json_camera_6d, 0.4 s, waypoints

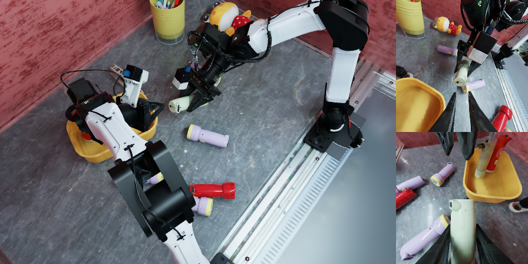R -33 -81 941, -62 73 30, -61 -68 41, 36. L -105 -67 849, 64 -28 72, 77 29 -57, 18. Camera 862, 0 -51 -86
{"right": {"position": [-0.033, -0.081, 0.941], "rotation": [-0.502, -0.074, -0.862, -0.606, -0.680, 0.412], "gripper": 0.036}, "left": {"position": [-0.105, -0.067, 0.849], "rotation": [0.047, -0.915, -0.400, 0.771, 0.288, -0.568], "gripper": 0.018}}

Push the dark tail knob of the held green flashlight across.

{"right": {"position": [-0.037, -0.089, 0.917], "rotation": [-0.425, -0.112, -0.898, -0.623, -0.684, 0.380], "gripper": 0.000}, "left": {"position": [-0.105, -0.067, 0.850], "rotation": [0.047, -0.915, -0.400, 0.771, 0.288, -0.569], "gripper": 0.017}}
